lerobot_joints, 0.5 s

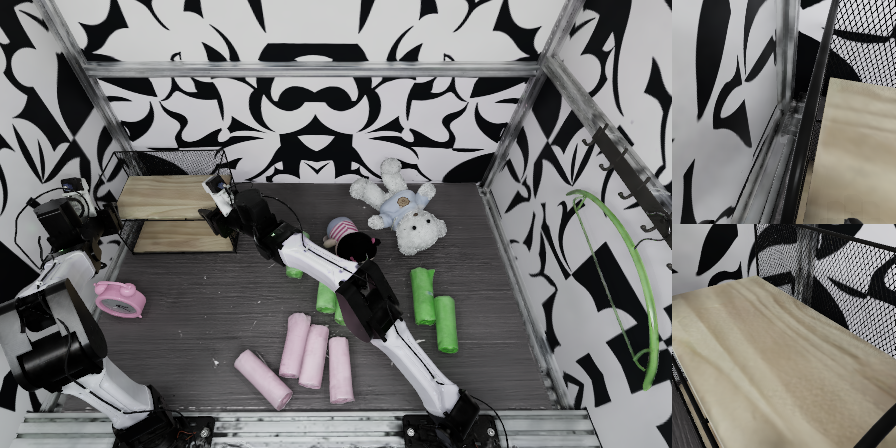R joints 49 148 133 4 -7 -2, 479 255 203, 56 81 -18, 82 -57 2, 52. L joints 30 98 65 12 14 3, 469 527 198, 90 24 -37, 27 -96 2, 52. Camera -127 -44 899, 62 -2 -79, -1 -100 2
{"right_j1.pos": 48.5, "right_j2.pos": 148.2, "right_j3.pos": 133.0, "right_j4.pos": 3.8, "right_j5.pos": -7.3, "right_j6.pos": -2.0, "right_grip.pos": 60, "left_j1.pos": 30.4, "left_j2.pos": 97.8, "left_j3.pos": 64.8, "left_j4.pos": 11.8, "left_j5.pos": 13.5, "left_j6.pos": 3.2, "left_grip.pos": 60}

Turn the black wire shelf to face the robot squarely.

{"right_j1.pos": 48.7, "right_j2.pos": 148.9, "right_j3.pos": 133.8, "right_j4.pos": 1.7, "right_j5.pos": -5.8, "right_j6.pos": -0.6, "right_grip.pos": 45, "left_j1.pos": 29.9, "left_j2.pos": 98.0, "left_j3.pos": 65.1, "left_j4.pos": 13.4, "left_j5.pos": 13.3, "left_j6.pos": 3.4, "left_grip.pos": 45}
